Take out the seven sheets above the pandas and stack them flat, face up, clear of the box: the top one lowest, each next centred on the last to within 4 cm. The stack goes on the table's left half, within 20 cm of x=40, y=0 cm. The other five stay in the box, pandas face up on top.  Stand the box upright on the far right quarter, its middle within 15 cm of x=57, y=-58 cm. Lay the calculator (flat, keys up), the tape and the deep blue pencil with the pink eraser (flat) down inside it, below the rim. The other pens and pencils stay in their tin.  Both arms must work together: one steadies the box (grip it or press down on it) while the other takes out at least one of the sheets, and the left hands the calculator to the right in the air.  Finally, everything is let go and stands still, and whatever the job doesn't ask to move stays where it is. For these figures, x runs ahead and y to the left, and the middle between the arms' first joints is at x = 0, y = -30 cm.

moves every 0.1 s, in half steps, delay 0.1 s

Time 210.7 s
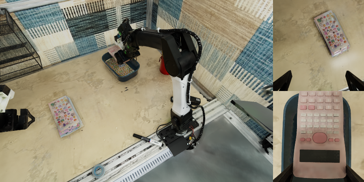C554 R482654411465585539576502564084 L391623309496592539599500510094

L485508494499492506500
L485508494499494506500
L488506496498494504500
L492502498
L496500500
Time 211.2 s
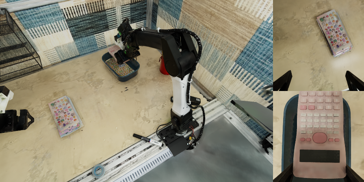C554 R482653411465585539576502564084 L389624308493592538599502513094

hold
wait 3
R499532497
R496556498
R496560498
R498568495
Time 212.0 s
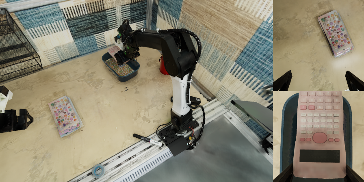C554 R482658411466586539577502564084 L389624308492592538599503514094

R495558497
R492550498
R492544498
R495540497
R497532496
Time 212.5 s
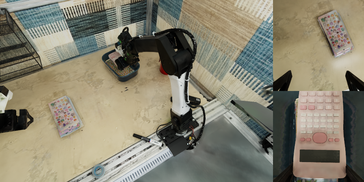C554 R482666410466586538576502565084 L389624308492592538599503514094

R497528496
R498528495
R501528494
R502532492
R503534490
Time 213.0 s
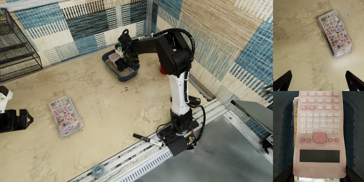C554 R481668411465585539576502565084 L389624308492592538599503514094

R502532492
R502526492
R502520492
R502516492
R503516490
